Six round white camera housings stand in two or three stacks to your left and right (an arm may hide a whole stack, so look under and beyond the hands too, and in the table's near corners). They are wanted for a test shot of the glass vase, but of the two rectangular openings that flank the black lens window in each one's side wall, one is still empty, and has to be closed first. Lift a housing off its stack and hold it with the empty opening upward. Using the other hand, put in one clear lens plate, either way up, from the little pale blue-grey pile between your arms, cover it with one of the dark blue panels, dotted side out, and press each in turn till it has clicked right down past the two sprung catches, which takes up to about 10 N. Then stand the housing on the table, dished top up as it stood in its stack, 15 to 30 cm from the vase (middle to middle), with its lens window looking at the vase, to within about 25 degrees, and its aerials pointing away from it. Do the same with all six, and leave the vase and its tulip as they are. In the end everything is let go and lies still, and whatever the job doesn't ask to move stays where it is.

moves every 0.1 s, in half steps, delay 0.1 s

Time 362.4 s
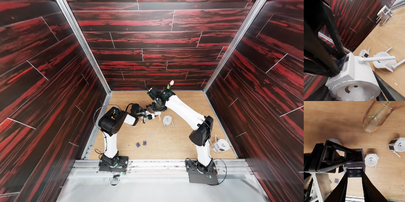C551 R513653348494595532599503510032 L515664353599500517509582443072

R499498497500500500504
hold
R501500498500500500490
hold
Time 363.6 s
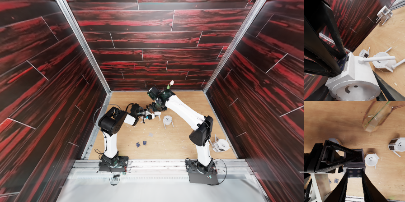C551 R513654348495595531599502510032 L515664353599500516509582443072

R502498496500500500504
R502496496
R503496499
R500496500501500503490
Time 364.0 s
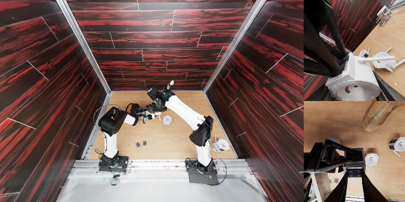C551 R513654348495595531599502510032 L515664353599500516509582443072

hold
R500498500502500501504
hold
hold
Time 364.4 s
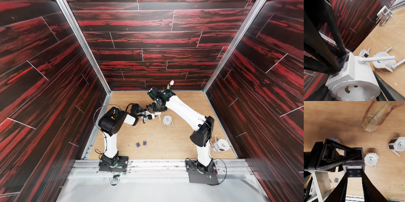C551 R513653347494595532599503510032 L515664353599500516509582443072

R499502502500500500490
hold
R500502500500500500504
R500502500500500500514
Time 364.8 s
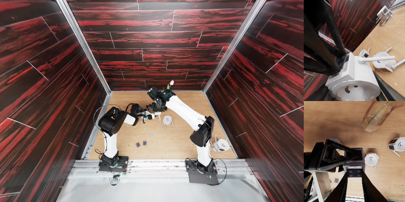C551 R513653348494595532599503510032 L515664353599500516509582443072

R500502500500500500508
hold
hold
hold
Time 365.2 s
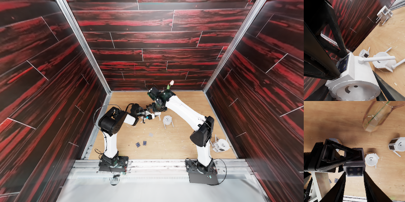C551 R513654348494595532599503510040 L515664353599500516509582443072

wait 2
R500496500
R500496500
R502496501500500500460
R502494501500500500460
R502494501500500500484
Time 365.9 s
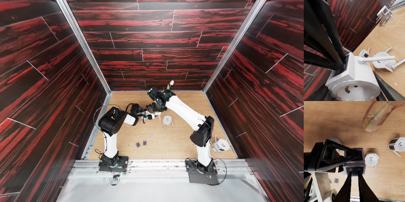C551 R513654348494595532599503510000 L515664353599500516509582443072

R502494501
R500494500
R500496500
R500496500
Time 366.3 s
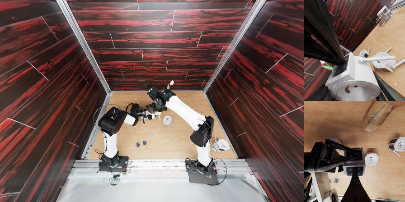C551 R513653348494595532599503510000 L515664353599500516509582443072

hold
hold
hold
hold
hold
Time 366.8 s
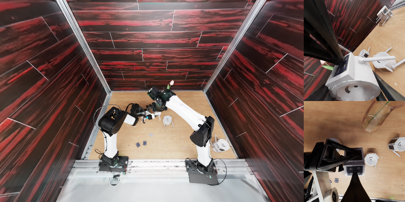C551 R513653348494595532599503510000 L515664353599500516509581443072

hold
R499500502
R500500504
hold
R501506503
R499510502
R499512502
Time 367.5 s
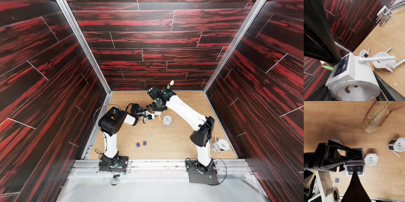C551 R513652348493594533599504510000 L515664353599500516509581443072

R499514502
R498518504
R498520504
R498524506
R498528506
R498530506
R499536508
R498540510
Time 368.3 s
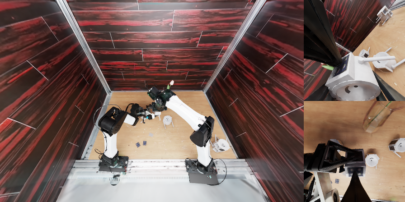C551 R512653348493594533599504510000 L515664353599500516509581443072

R497550514495494513500
R496554516495488528500
R495556517493488527500 L502488501
R492550519495490517500 L503476499509502495490
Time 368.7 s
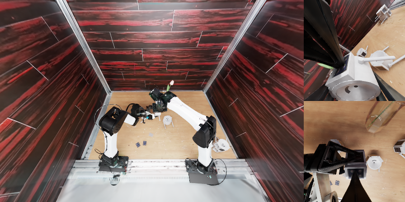C551 R512657349483593532598513513000 L514668353598504517508579439072

R494552519495494507500 L501472498511502494490
R495552511495496502500 L502474496509502495490
R498556510494496500500 L505474493509504495490
R501562507491498496500 L506474492509506495490
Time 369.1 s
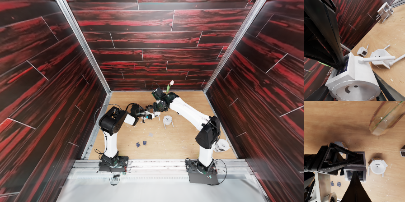C551 R512658351479592534597517515000 L513668355598504519509579439072

R503568508489498495500 L506476492509506495490
R503572510489498495500 L506476492510506496490
R503576510489498495500 L506476492510506496490
R503576510489498495500 L506476490510506496490
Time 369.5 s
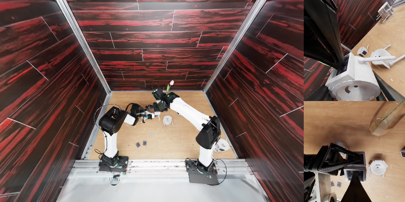C551 R511658352478591534597518515000 L513668355598504519509578439072

R503576510489498495500 L506476490510506496490
R503576508477496493500 L506478492510506496490
R503576508467494491500 L506478492510506496490
R504578506457494489500 L506480492508506497490
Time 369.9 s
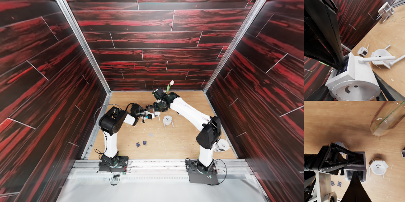C551 R511657352477592531597519516000 L513666355598502519510580441072

R506586502451492487500 L506486492505506498490
R508588501460494486500 L506490492
R508588501470496488500 L506490492504506500490
R508588501477498488500 L506490492504506500490
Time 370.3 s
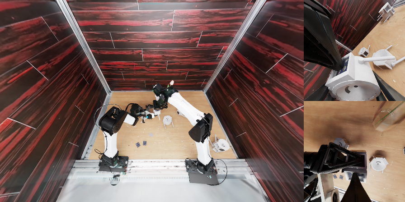C551 R511657352477596519597520516000 L513666354598502519510580440072

R507586505481498488500 L505490493
R506586507481498488500 L504490495
R504586510483498489500 L503490499
R504586510485498489500 L502490501
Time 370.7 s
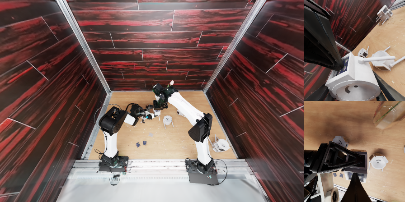C551 R511657351478596517597520515000 L514666353599502517509580440072

R504586512485498489500 L502490501
R504586512485500489500 L501490503
R505570509492500493500 L501492503
R507552505499502497500 L501492503
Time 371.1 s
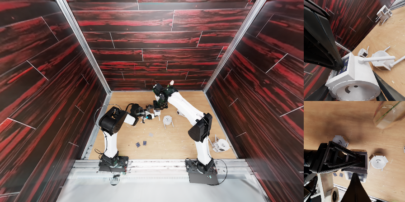C551 R512657351478596517597520516000 L514666353599502517509580441072

R506536500506502500500 L501492503
R504520500512502503500 L498492504
R502512501514504502500 L494502508
R502510501515504500500 L494516510493492501490
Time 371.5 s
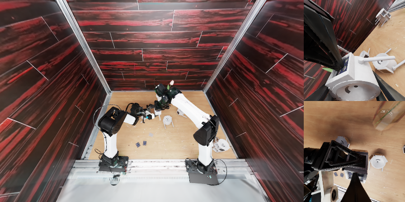C551 R513652349472593525596524517000 L515661352599498513509584446072

R505522498508504497500 L493530512488492504490
R507528494502504494500 L493540512483490506490
R506534490498504495500 L492544514480490507490
R508538486496504494500 L492544514480490507490
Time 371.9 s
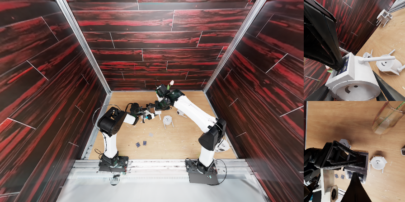C551 R513650348471591531595524518000 L515659352599496513510585449072

R508538486494502493500 L494544510482492508490
R508540486492502493500 L494542508482492508490
R506542490490500492500 L495540507484494508490
R506544492490500492500 L496536505486496507490
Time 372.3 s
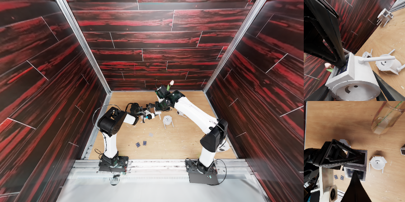C551 R513651347472591532596523517000 L515660353599498515510584446072

R506544492490500492500 L497530501490498504490
R504548491489500491500 L498526499491500505490
R504550491488500493500 L499524497492502503490
R503552493488500493500 L499514497
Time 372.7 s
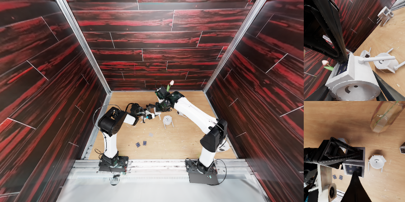C551 R514653347474592531596522516000 L515663353599500516509582443072

R500550494488500493500 L499508497
R500544496490500494500
R499542497492500494500
R499540497492500494500
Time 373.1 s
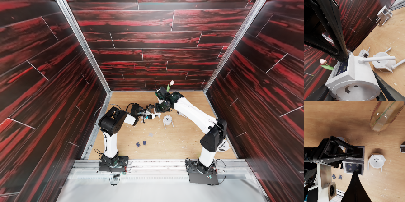C551 R515654346475592530596521516000 L515664353599501516509581442072

R497540497492500494500
R497540497491500496500
R497536497491498496500
R499528497493498497500 L500492500
R500520496 L500484500505500498490
